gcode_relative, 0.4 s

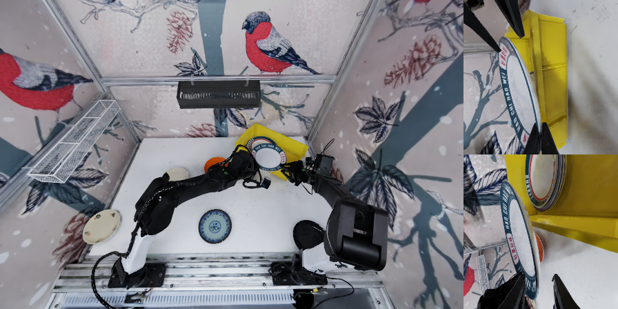R 395 -298 155, 66 58 -47, -36 -30 -88, 31. L 406 -181 152, 56 -65 -51, -36 37 -86, 4. Camera -52 -56 795, 64 0 -77, -1 -100 -1

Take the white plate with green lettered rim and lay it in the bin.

T1 G91 G1 X5.3 Y3.9 Z-3.7 A0.1 B0.4 C-0.2 S31.1
T2 G91 G1 X0.0 Y0.0 Z0.0 A0.0 B0.0 C0.0 S0.0
